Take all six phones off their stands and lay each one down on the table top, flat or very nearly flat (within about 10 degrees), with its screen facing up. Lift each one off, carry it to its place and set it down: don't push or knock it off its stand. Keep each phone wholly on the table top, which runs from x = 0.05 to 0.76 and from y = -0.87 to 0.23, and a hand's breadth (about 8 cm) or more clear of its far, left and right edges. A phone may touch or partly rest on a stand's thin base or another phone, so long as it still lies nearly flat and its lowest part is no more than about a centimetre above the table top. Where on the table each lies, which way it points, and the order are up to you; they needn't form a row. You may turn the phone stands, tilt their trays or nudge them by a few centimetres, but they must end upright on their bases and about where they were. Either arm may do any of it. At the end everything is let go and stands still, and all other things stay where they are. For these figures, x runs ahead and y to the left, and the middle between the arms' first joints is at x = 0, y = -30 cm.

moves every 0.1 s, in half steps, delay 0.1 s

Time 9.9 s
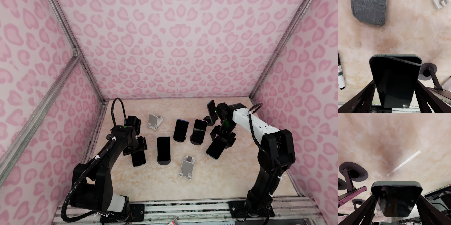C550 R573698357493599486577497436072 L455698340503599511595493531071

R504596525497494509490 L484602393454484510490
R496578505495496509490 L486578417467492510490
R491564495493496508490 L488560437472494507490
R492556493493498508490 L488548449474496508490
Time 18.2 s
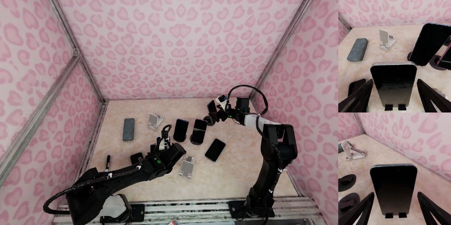C550 R570686411435547560568502573085 L492683347494555584600502505085

R493518508500498500475 L498522499497500501475
R494510504501500498475 L498516499497500501475
R497502503501500498487 L500506500500500500487
R499502502501500498489 L500504500500500500490
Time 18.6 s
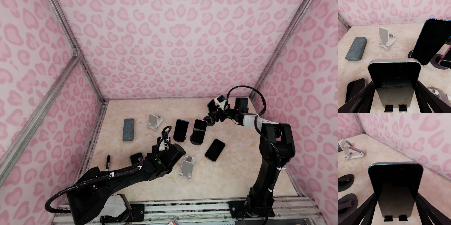C550 R570688412435547559568502573072 L491685347494555583600503505071

R499502502501500498489 L500504500500500500490
R500502500500500500489 L500504500497500501490
R497494497496500499490 L497494503
R494488494492500499490 L494482506494500504490
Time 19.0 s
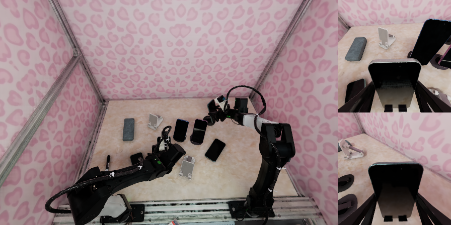C550 R570688412435547560568502573072 L492685348494555583600503505071

R492466499497496501490 L497460514499498502490
R490446503506494502490 L500440519505496498490
R493448502508494503490 L505440517510496497490
R494460498508494503490 L506448513510496495490
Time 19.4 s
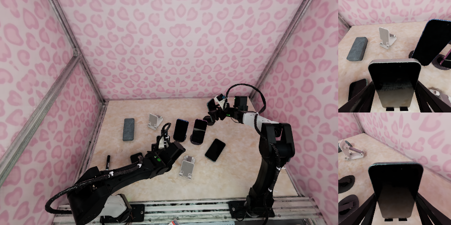C550 R569685413435548559569502573072 L491683349493557582600503506071

R494468494505494504490 L503458510510498497490
R494470494505494504490 L501460509510498497490
R494468494508494503490 L503460510510498497490
R494468494508494503490 L503460510510498497490
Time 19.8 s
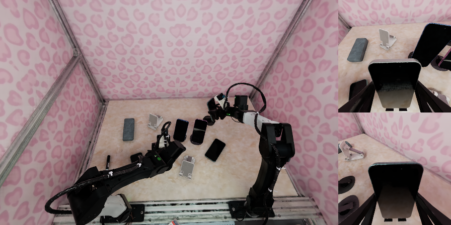C550 R569686413435549559568503573072 L491683349493557582600504506071

R495468496508494503490 L503462510510496497490
R495470496506494502490 L500468506508496496490
R499472497506496502490 L497480503507498498490
R501474498506498502490 L496488499
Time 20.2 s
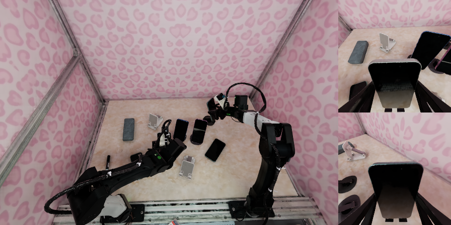C550 R568684413433548557566503575072 L492679350493554584600502507071

R503480499 L498496499
R504490501
L501506498
R504506501 L503506499
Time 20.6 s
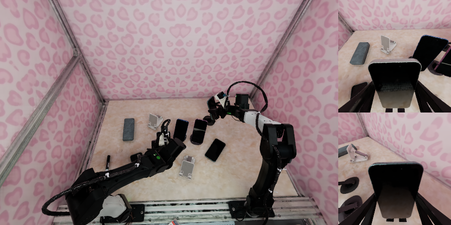C550 R568681412432546558566502575072 L491677350493553584600502507071

R502506501 L501506498
R501506503 L501506498
R501506503 L500506500
R502506501 L500506500
R502506501 L500504500
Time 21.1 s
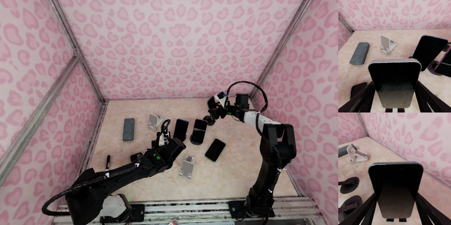C550 R568681412432546558566502575072 L491678350493553585600502507071

R501506503
R500506500
R500506500
R502506501
R502506501
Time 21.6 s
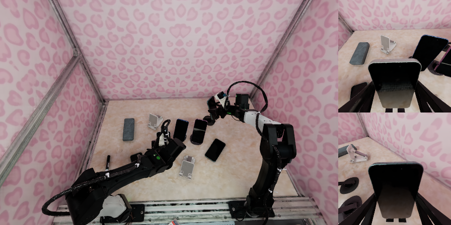C550 R568681413432545558566501575072 L491678350493553585600502507071

R500508500
R500506500
R526522481481510493490 L489520464484486497490
R551536463462518487490 L479540431470474494490
R575550441442532478490 L472546399454454486490
R597548428430542471490 L469540381446438479490
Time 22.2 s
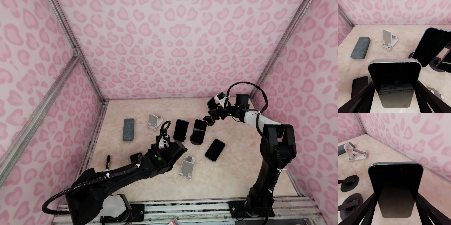C550 R572687409438556555570509571072 L491682343489561578599500514071

R602540425423548465490 L466542378438426472490
R600540425418552461490 L460548372432420470490
R593546420413554459490 L454560372428418471490
R590560411406556459490 L455566372425418472490
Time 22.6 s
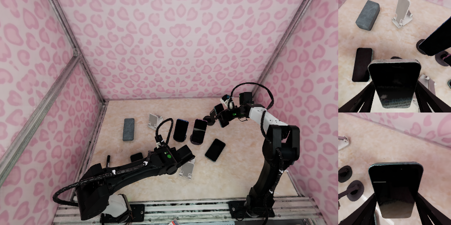C550 R585689403462580546586513549072 L490687328481582553588491546071

R588584406400556459490 L473572383425420466490
R585600396396556459490 L488574394427420460490
R579606400399554461490 L489590405430424463490
R575598407408550462490 L488604411433430466490
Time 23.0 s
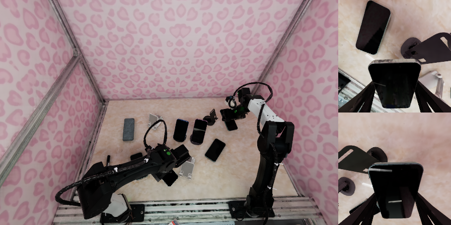C550 R597699398486597518597510520072 L489697316486597520564493577071

R559592427432536470490 L490600431450450479490
R546590440452524479490 L496590452466468488490
R532568445466514488490 L501564466479484495490
R522552455475508491490 L498544476484488497490
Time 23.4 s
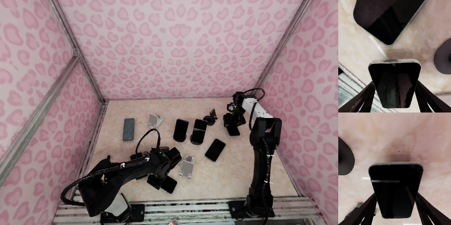C550 R602710395497600500600503505072 L487712309493600501549503587071

R515548457479506495490 L493530478485490501490
R511550457479504495490 L487528476484492503490
R510540459478504497490 L484522473483494507490
R511532462480502495490 L478516471484494509490
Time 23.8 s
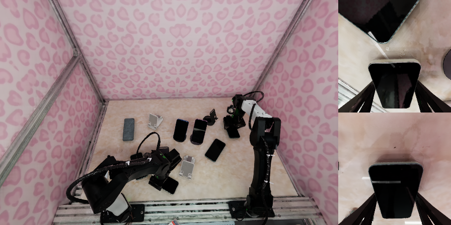C550 R603714394498600499600502504072 L489715310496600502548501588071

R511526463480502495490 L478516471484494509490
R509526461480502497490 L478516471484494509490
R510524459478502497490 L478516471484494509490
R510524459478502497490 L478516471484494509490
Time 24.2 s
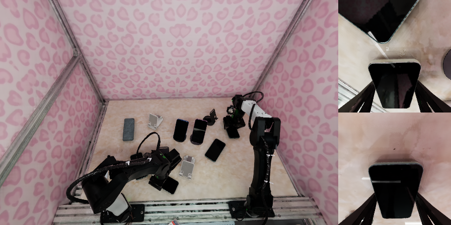C550 R603714394498600499600502504072 L489715310496600502548501588071

R510524459478502497490 L478516471484494509490
R507522460480502497490 L478516471484494509490
R507522462480502497490 L478516471484494509490
R504520463481502500490 L478516471484494509490
R503518467483502500490 L478516471484494509490
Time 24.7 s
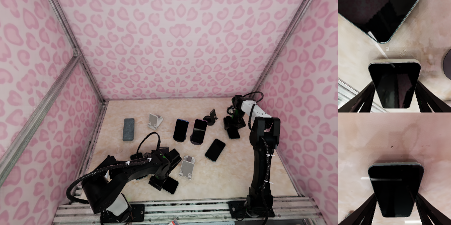C550 R604715393500600498600501504072 L489715310496600502548501588071

R502518469485502501490 L478516471484494509490
R501518473487502502490 L478516471484494509490
R500518477487500500490 L478516471484494509490
R500518477487500500490 L478516471484494509490
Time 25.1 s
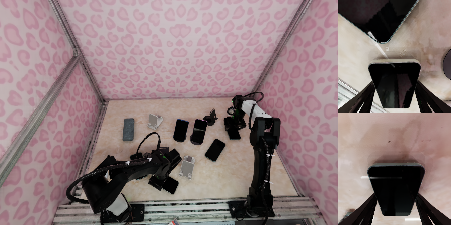C550 R604715392500600496600500503072 L489715310496600502548501588071

R498508487494500500508 L487508483490496505508
R499498497500500500500 L496500494497500501500
R498498499500500500514 L496498494497500501515
R498496499500500500514 L494496492497498503515
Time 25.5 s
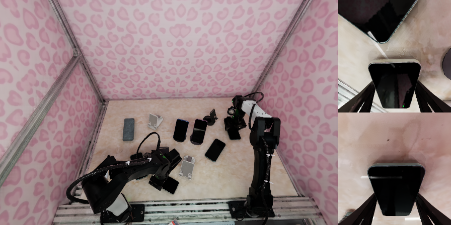C550 R605715392500600495600500502076 L490715311497600503548498588076

R494478498499498502514 L490492486492498504514
R490460499502496501506 L483488481489498507505
R477428488 L481478481489498507500
R466394482510496501500 L479466480489498507500
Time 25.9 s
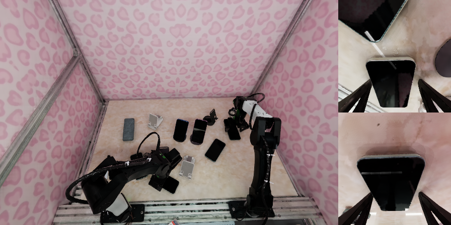C550 R606715387500599487600500501089 L490714311498600505548497588089

R439360468516496501500 L473454480489498507500
R412328455523496502500 L464450477489498507500
R384324445527496501500 L448446472486498510500
R369338440529498502500 L438444466485498512500
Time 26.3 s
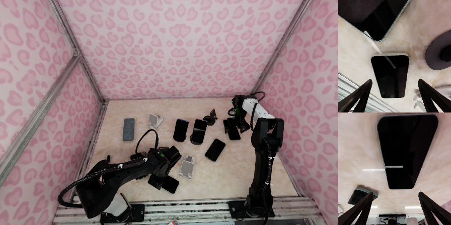C550 R597699378501599486600499502089 L489707312500600507547494588089

R364370440543506498500 L428446458483498513500
R363392444558514497500 L420450451480498514500
R363404457578520495500 L410460441478498516500
R361404486596526497500 L405470433476498515500
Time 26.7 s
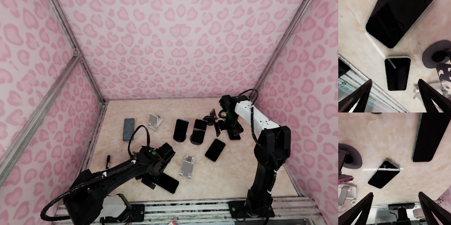C550 R576687361508600496600492503089 L481699310499600506546495589089

R358410506606530501500 L404482424474500514500
R358416518609532504500 L401496415471500515500
R355422526610534506500 L402504411471500515500
R398426537589530512500 L428506426475502512500
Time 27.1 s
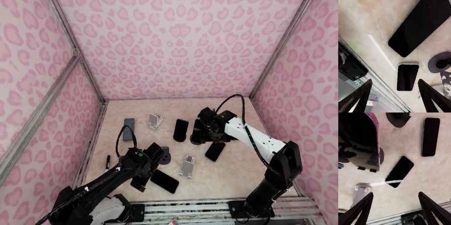C550 R555682353518593532598482495089 L469697305497600504544498590089

R443428544567526519500 L455504442478502509500
R481438548546522520500 L475502455478504509500
R488446540534514518500 L480504459480500508500
R483452530528506518500 L482504462480500508500
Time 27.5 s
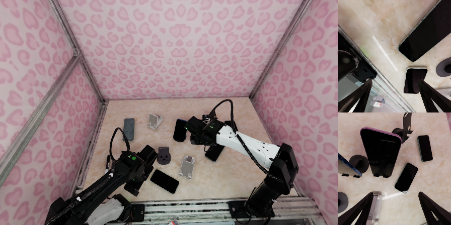C550 R550679355522585547597484483089 L466697302496600503546499589089

R480454527526502517500 L482504462480498508500
R479456523521500518500 L485504465483498507500
R484462516518500515500 L486502472485498506500
R487470508511498510500 L492500480490498503500
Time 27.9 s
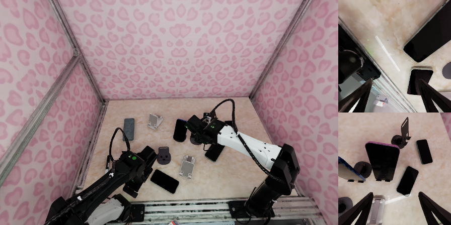C550 R549676358519582554598491480089 L464697299493600497546506589089

R490484505506498506500 L495500490493498502500
R495496502
hold
hold
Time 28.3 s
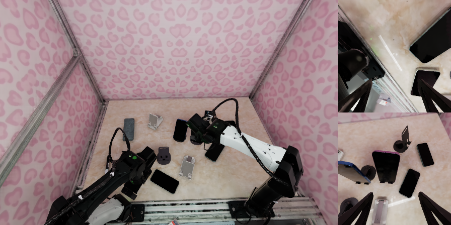C550 R548674359516581557598494480089 L463697297492599493545510589089

hold
L501498503
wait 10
R478500503505502498500
R455498508511504498500
R414494521529510495500
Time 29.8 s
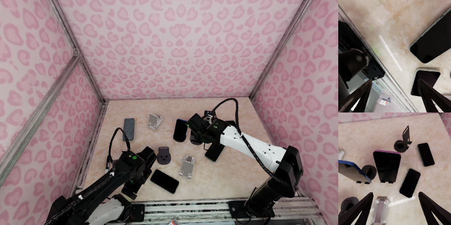C550 R545673358515580558598495481089 L463697297492599493545509589089

R388498531544516490500
R377500538555524489500
R378494540563528490500
R407486537557526494500
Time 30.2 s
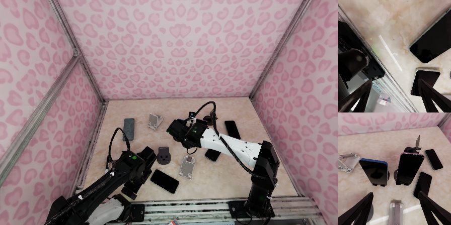C550 R524674362520567572597495477089 L463697297492599494545509589089

R434480530546524495500
R476484519532518494500
R499488515521514495500
R511500504511508491500
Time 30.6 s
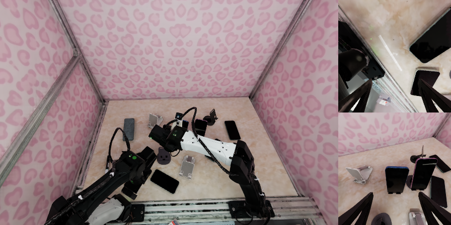C550 R514671365525554580595501470089 L463697297492600494545509589089

R508504503509506493500
R506506502507506492500
R504508501506504494500
R502510501505504493500
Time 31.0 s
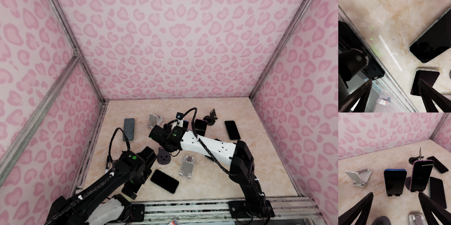C550 R515670366527552581595500468089 L463697297492600494545509589089

R498510499
R498508499
hold
R500494500
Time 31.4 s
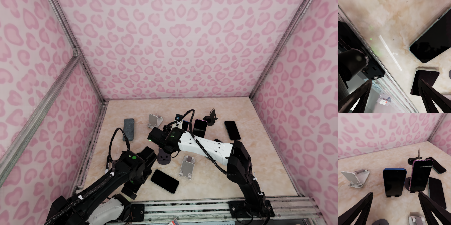C550 R515672366530550581594498467089 L463697297492600494545509589089

R500494500
R500496500
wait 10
R495516520493494508500
R491534537488490517500
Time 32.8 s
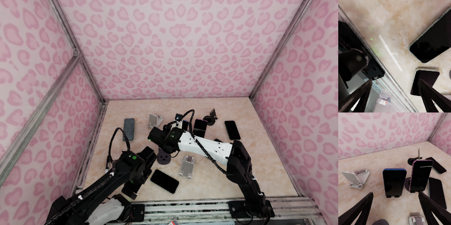C550 R515672366529550581594498467089 L463697297492600494545509589089

R500550555483490518500
R514556570483492518500
R514542564489494513500
R510534550495494509500
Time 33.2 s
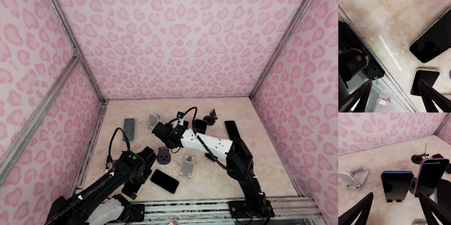C550 R518680375526557578595501468089 L463697297492600494545509589089

R503526535498494506500
R503528528497496503500
R502524520497496503494
R504522514497498503494
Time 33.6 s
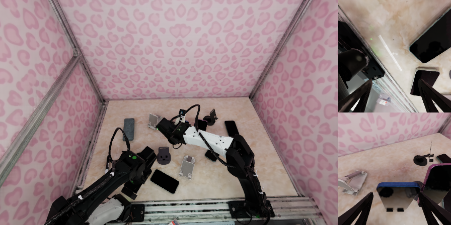C550 R518681379523558578595503469088 L463697297492600494545509589089

R503524510
R502522505
R502522505
R503522503
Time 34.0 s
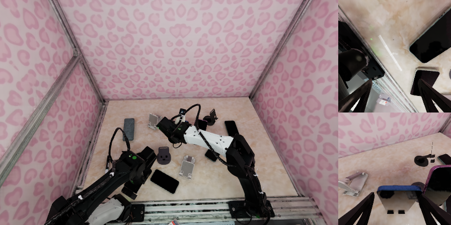C550 R518682379523558578595504470084 L463697297492600494545509589089

R503518503496498499476
R501512503496498499476
R499508502498498499487
R497506501498500499489
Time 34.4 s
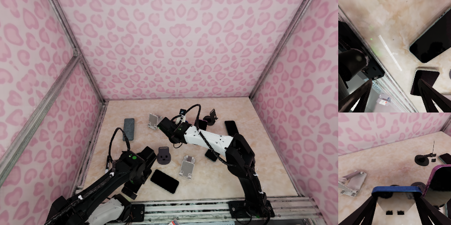C550 R519683380522559578595503470072 L463697297492600494545509589089

R498508499498500499489
R500506500498500499489
R504494501497500497490
R510480501495500496490
R509462503499502496490
R509444505504504495490
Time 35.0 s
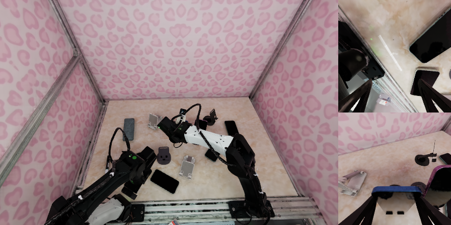C550 R519683380522561576596502471072 L463697297492600494545509589089

R504444506507504498490
R502454505509504499490
R506468502507504498490
R506472502507504498490
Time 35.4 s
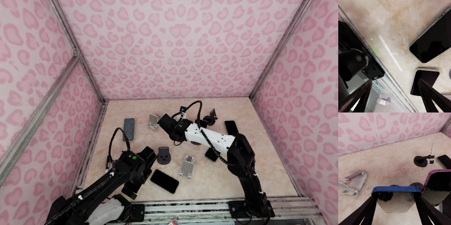C550 R519680380523561576596501470072 L463697297492600494545509589089

R503472503509504499490
R502470505509504499490
R502470505509504499490
R502476505509504499490
